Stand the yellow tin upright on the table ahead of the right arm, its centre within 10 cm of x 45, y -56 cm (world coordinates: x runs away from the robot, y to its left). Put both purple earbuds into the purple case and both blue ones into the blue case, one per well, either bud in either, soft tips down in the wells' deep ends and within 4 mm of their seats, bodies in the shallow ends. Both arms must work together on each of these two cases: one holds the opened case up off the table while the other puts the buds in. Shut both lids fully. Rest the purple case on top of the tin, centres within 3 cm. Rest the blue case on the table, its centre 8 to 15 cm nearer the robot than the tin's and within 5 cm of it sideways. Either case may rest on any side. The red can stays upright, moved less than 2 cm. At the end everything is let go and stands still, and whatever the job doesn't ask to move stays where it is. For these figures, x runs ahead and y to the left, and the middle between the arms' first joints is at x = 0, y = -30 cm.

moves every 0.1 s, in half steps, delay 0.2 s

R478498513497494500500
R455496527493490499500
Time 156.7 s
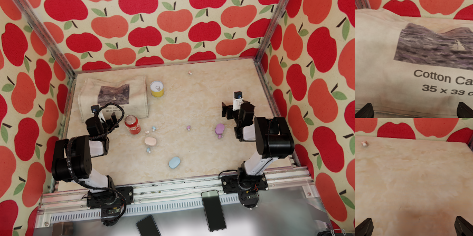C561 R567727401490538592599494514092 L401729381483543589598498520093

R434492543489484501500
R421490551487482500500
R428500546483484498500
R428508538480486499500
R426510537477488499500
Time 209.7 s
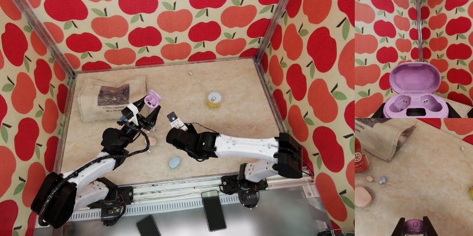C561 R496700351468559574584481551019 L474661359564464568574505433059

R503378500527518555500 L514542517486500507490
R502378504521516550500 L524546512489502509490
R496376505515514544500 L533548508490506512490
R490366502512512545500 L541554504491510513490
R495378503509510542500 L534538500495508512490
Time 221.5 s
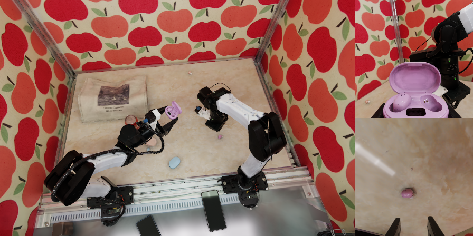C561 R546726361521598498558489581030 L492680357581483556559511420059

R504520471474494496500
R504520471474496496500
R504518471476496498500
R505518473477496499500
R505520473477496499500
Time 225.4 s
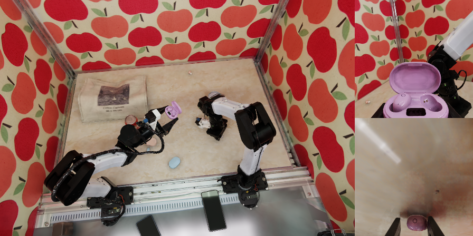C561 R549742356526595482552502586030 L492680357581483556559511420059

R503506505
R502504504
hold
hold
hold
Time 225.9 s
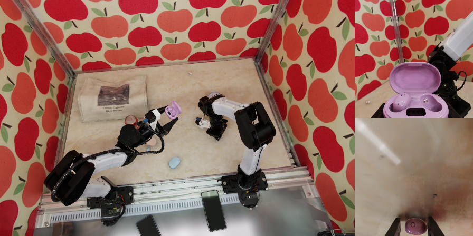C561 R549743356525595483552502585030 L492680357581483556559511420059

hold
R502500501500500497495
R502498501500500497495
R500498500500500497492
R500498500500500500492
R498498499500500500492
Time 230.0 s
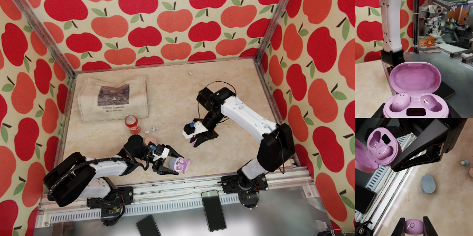C561 R511698328448569450441514580020 L500699306594502465465498406059

R464434432508458546500 L491534471500516506490
R470442434509460542500 L491526474502514501490
R474452438508462533500 L493520478502512501490
R479458439508462531500 L494518482499512502490
R484464457506474524500 L496512483499510502490
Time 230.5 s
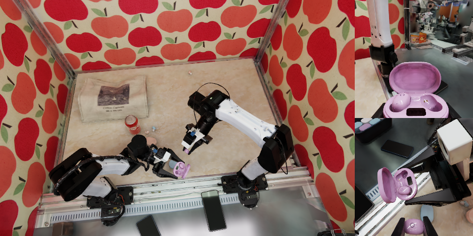C561 R505691318449561440422497563020 L500703303590504458458498409059

R489474461504478520500 L499508486499508502490
R489480464503480515500 L502504489500506500490
R489480461503478515500 L502500491498506499490
R489480470501482514500 L502502494
R493486475501486511500 L504498493496506502490
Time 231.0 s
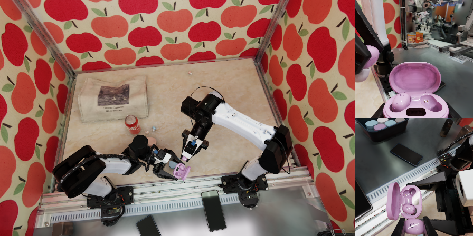C561 R502688309456560433412486546020 L500704302589504454454498411059

R493490478499488510500 L507492492493506502490
R494490476501488508500 L509490492492506503490
R494492476501488508500 L509492492490504505490
R493494478502488510500 L509494492490504505490
R494494482502492510500 L508498494490502505490
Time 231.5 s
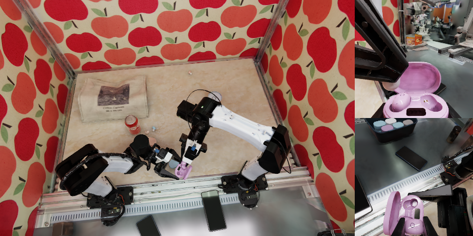C561 R502688305460560431409484539020 L502702302588502453453500412059

R494494489502494507500 L504502495490502505490
R495494493502496507500 L503506497492500506490
R494494495502498507500 L500506497493500505490
R495494496502498507500 L500506497493500505490
R495494496502498507500 L500506497493500505490
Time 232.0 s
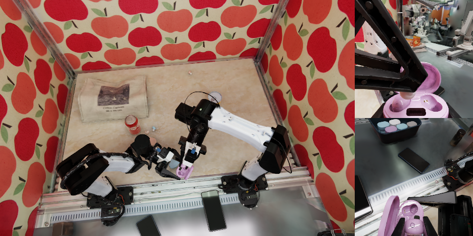C561 R501688303462560429408483535020 L503700302587501451451498413059

R497494497502498507500 L500506497496500505490
R497494497500498506500 L500506497
R500494497 L498506499
R500494497 L500504500
R500494497
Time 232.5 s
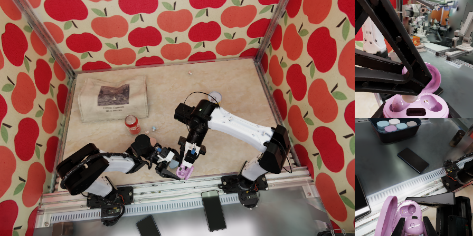C561 R501688302462560430408481534020 L503701301587501450451495413059

R500496497
R500496497
R500496497
R500496497
R500496497
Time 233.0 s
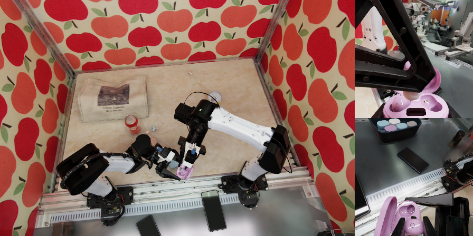C561 R501688302462560430408480533020 L503701301587502450451493413059

hold
hold
hold
hold
hold
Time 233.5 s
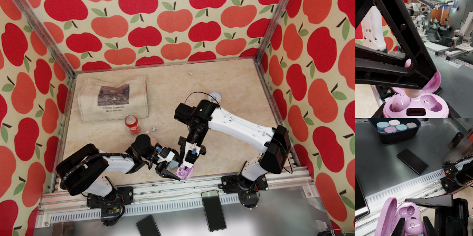C561 R500687302461559429408480533020 L503701301587502450451494413059

R501508496
R502516489499500502500
R500522484
R499524486500500503500
R495522490
R495522490500502503500
R494520492
R494520492
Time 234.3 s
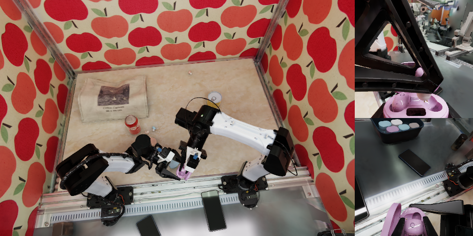C561 R501691299462559429408478531019 L503701301587502451451495413059

R494514498
R494514498
R494514498
R495516496
R495516496
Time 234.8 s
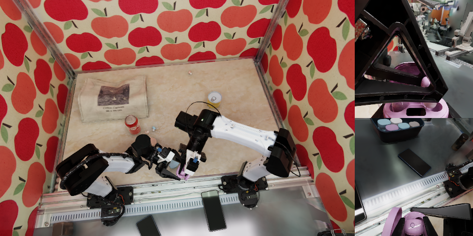C561 R501693297461559429408477531019 L503701301587502451451495413059

R496512499
R498510499
R500506500
R500506500
R500506500
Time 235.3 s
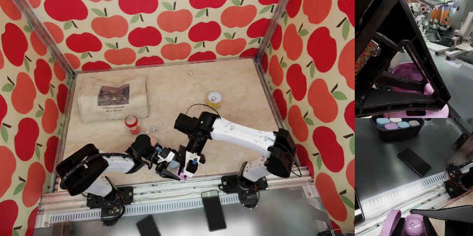C561 R500695297460558429408476532019 L503701301587502450451495413059

R500506500
R500504500
hold
hold
hold
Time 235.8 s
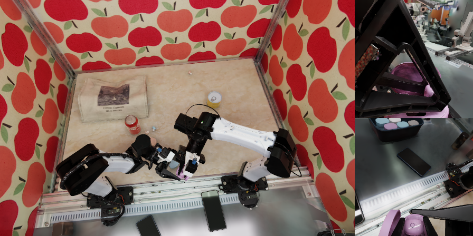C561 R500695297460558429408477532019 L503701301587502450451495413059

hold
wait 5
R503502500500500500514
R503502500500500500506
R504504498
R507504498
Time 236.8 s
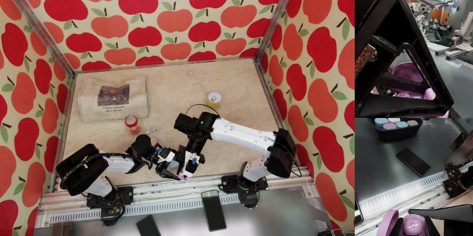C561 R499695297459558429409476533026 L503701301587502450451494413059

R506502500
R506502500
R506502500
R506502500
R506502500
R507492504
R506482508
R508466518
R509454523
R505454534500504497500 L495504515500492500490
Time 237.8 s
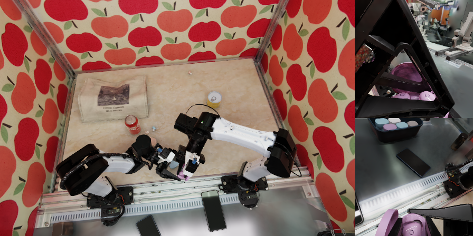C561 R500694297460558429408476532025 L503701301587502450451495413059

R499460538500506497500 L491510526499484502490
R494470553502518494507 L486514544500472503490
R492474564505530491507 L486518556503462503490
R492480570505540485507 L490516560503460503490
R490482573506546484500 L496518560505462504490
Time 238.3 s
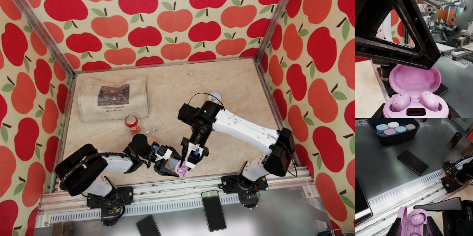C561 R503686302459559431409481538030 L501701306591501458458497409059

R488482575506548484500 L498518557503464505490
R487480576507550482500 L501518554503466505490
R484482579507550485505 L501520551500468506490
R482486579509552487505 L501522551500468506490
R481488584509552487506 L501522554499468507490
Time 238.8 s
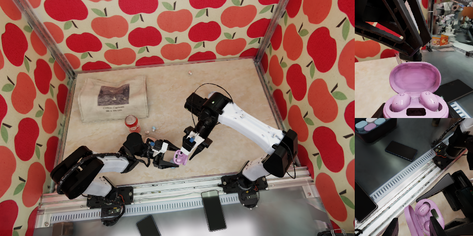C561 R504685312452565441420494559034 L499702316597502477477501403059

R477486588512552489500 L503522555499468507490
R474484594513554491505 L503522555499468507490
R472488597513556491500 L504524556499468507490
R472490600512556492505 L506524558499468507490
R471488604512556495500 L507522559501468508490
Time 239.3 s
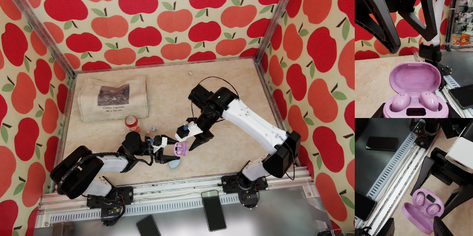C561 R505685324447573458443507582044 L499702325600502496496503400059

R470488609514558496500 L506514561503468505490
R470488611513558498500 L506510563503468505490
R468486613513558498506 L508510565503466505490
R469484616511558499506 L508508565506466505490
R470482614510560501505 L506508563506468505490
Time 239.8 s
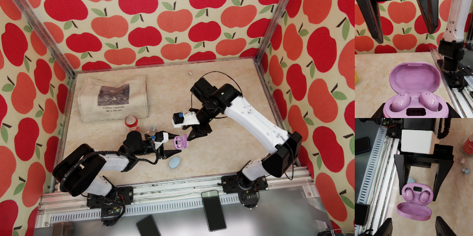C561 R505686336445580476474511596049 L499704334599505513513504401059

R474480612509560502500 L506508561506468505490
R478480611506560505500 L504504559506470505490
R477478609505558507500 L506504558506470505490
R478480605500558506500 L504502559506470505490
R479480601498556506500 L504506556506468505490
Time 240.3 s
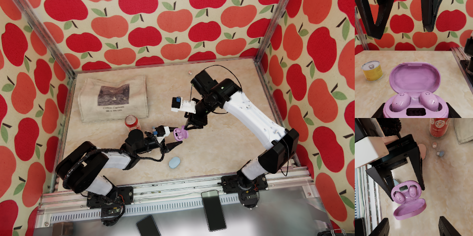C561 R505686349446584492508515599055 L498705344595506531531508405059

R481484595495554506500 L504506556506468505490
R484488589492554503500 L504506554506470505490
R483494581487550502500 L504502556507470504490
R484500573483548501500 L503498555507470504490
R486498559490536502500 L506498539506476502490
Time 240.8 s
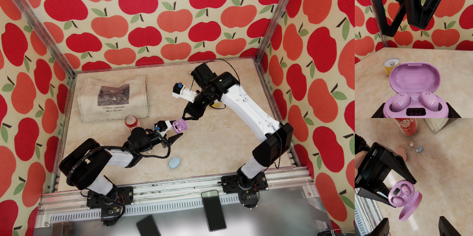C561 R505687360449586499539524589055 L498705353588507548547511412059

R487502549492530503500 L505496536507478501490
R485500542495524503500 L505498534507480501490
R482500545495522503500 L505498536507480501490
R481498547499518504500 L506494526507484501490
R480500544500514506500 L509492523507486501490
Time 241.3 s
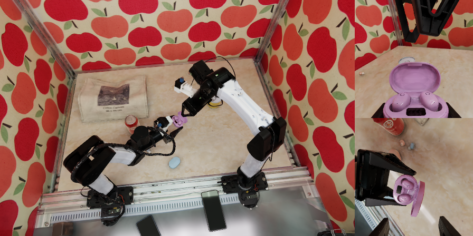C561 R506689363453588496556533576055 L497706360580506560559514420059

R482498540505510507500 L507492522507486501490
R479498540506508508500 L509496523507486501490
R477500541506508508500 L507498525507486501490
R476500540506508508500 L509498521507488501490
R477498539508506509500 L508496515506492500490
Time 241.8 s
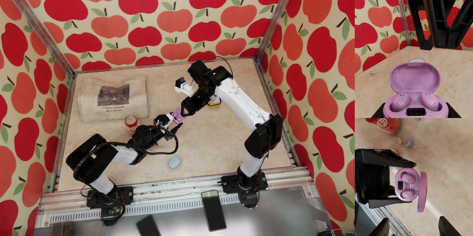C561 R506691363455589493562536570055 L496705364575505566565516426059

R477496539508504509500 L511494509506496500490
R477494539511502509500 L512494505
R477494539511502509500 L512496505
R477492539511502509500 L512498505
R479492537512502510500 L510500504
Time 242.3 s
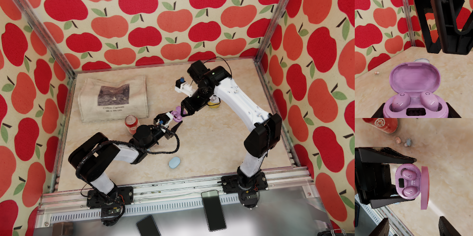C561 R506692364456589493563537568055 L495705366572504569567517428059

R482490530511502509500 L507500501
R487490521509500508500
R491492511506500505500
R495496506
hold
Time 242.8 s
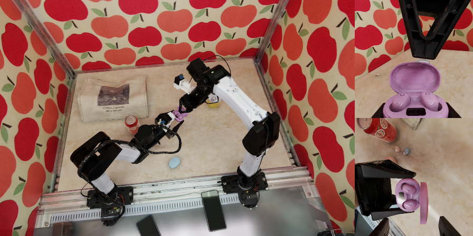C561 R504692368453588496563536568055 L497704366572503569568518429059

hold
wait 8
R500506497497500503500
R497512500498498509500
R494518498495498512500
R491522495494498513500
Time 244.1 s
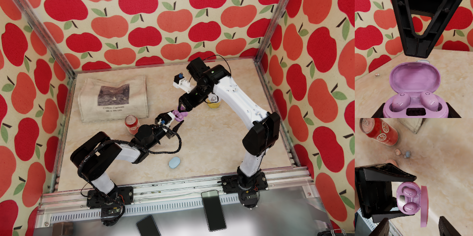C561 R503691369451587498562537569055 L497704367572503569568519429059

R481514489494496513500
R473506482495494515500
R468496475497496513500
R468494470498498509500
R471494469502498504500
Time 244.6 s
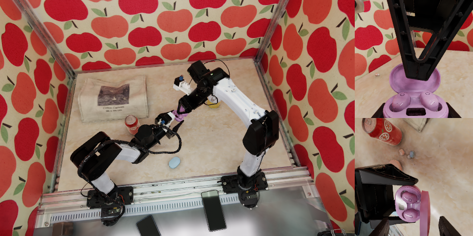C561 R501695368446584493560544567055 L497704367572503569568519429059

R478494476506500500500
R489496485510502498500
R498496493514502493500
R506500500516504490500
R509500505518504489500
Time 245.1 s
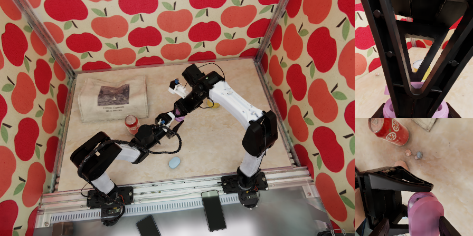C561 R496697365446584491559545567055 L497704367572503570568519429059

R510502506519504487500
R510502506519504487500
R509504505519504487500
R510506504520504489500
R506508502518504492500
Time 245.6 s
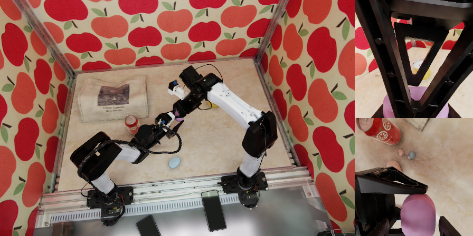C561 R497699366451587497563537568055 L497704367572503570568519429059

R504506501515502495500
R500506503514502496500
R499506502513502498500
R499502502511502499500
R500496500511502499500
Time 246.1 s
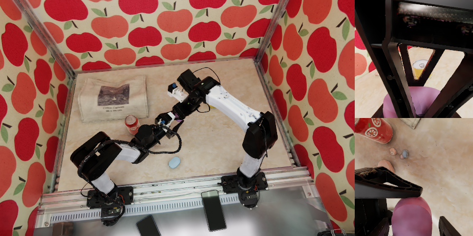C561 R497702366456590501565531569055 L497704367572503570568519429059

R502490501510502501500
R503488500508500499500
R504488498508500499500
R504488498508500499500
R503490497507500501500
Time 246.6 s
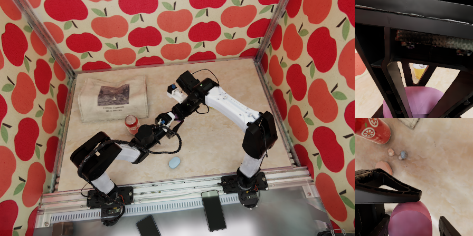C561 R497704366456590503566530569056 L497704367572503570568519429059

R501492498
hold
hold
hold
hold
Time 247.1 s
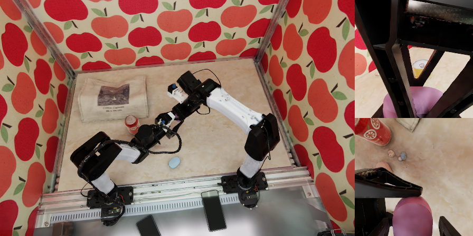C561 R497702366456589506566528570056 L497704367572503570568519429059

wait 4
R500502500498500499492
R500502500498500499492
R500502500498500499484
R500502500498500499484
R500502500498500499487
R502504501500500497490
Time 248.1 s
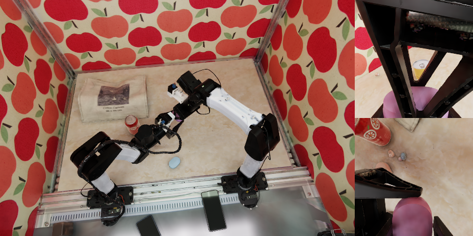C561 R497702366456589506566528570043 L497704367572503570568519429059

R502504501500500497492
R502504501500500497492
L498502499500500500520
L500500500500500500520
L500502500500500500515
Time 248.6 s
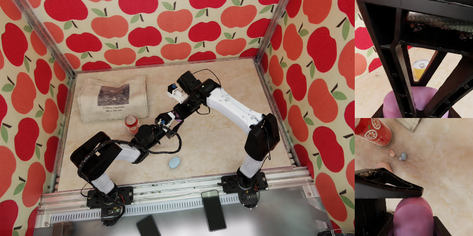C561 R497702366456589506566528570040 L497704367572503570568519429061

R497498500 L500504500
R496494502 L500506500
R496492502 L498506499
R499494504 L480506483
R505496507 L462506464
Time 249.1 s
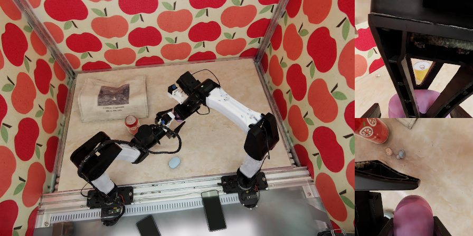C561 R498703366457590505566527570040 L497704367572502570568519429077

R521500521500502500490 L454506455
R537502537498504499490 L454496455
R554506554500510494490 L473492474
R563508562498516490490 L482496484
R564512558498516487490 L490500494
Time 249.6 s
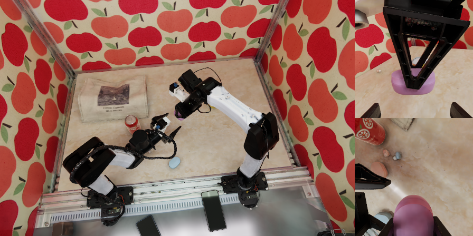C561 R500702369458591507568526568040 L492704361572503570568518429077

R567512558497518485490 L490502494
R571514559499518483490 L490502494
R575514560499520483490 L490502494
R578516560497520482490 L493500496
R579518558497520482490 L497500497
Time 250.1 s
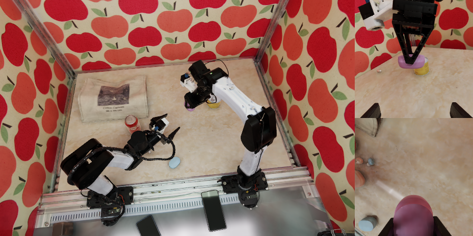C561 R512704382466593511578522558040 L491704360572503569568518429077

R578518557497518482490
R579520552497518482490
R580520554497518482490
R579520552497518482490
R577520548497518482490
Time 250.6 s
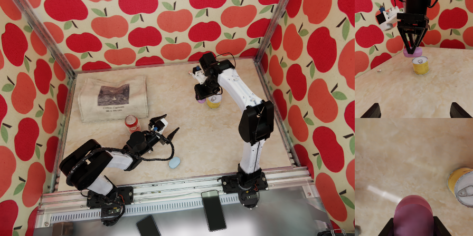C561 R524706393475596514587515547040 L490704359572503569568518429077

R571520540499516483490
R562520532497514485490
R553516527498512487490
R540512518498508490490
R534514513498506493490
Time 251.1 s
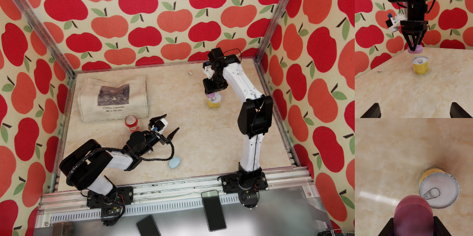C561 R537710404486598516593507536040 L490704359572503569568518429077

R530516508498506493490
R529516509500506494490
R528518511500506494490
R526520512498506496490
R526524512498506496490
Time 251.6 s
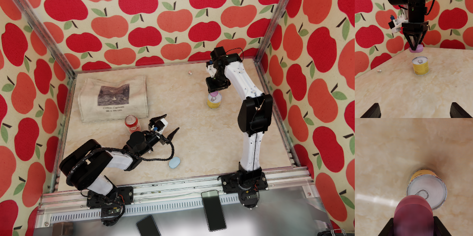C561 R542711406490598517594504533040 L490704359572503569568518429077

R526524512498506496490
R522518511500506494490
R518516507
R515514505
R512512505
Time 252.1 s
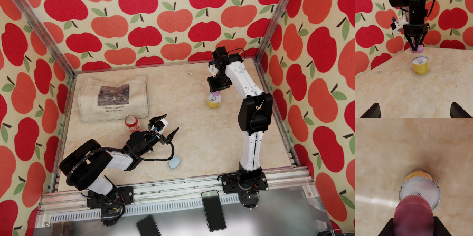C561 R544713408492598517595503530040 L490704359572503569568518429077

R513512503
R511512502
R511510502
R508510499
R505508497
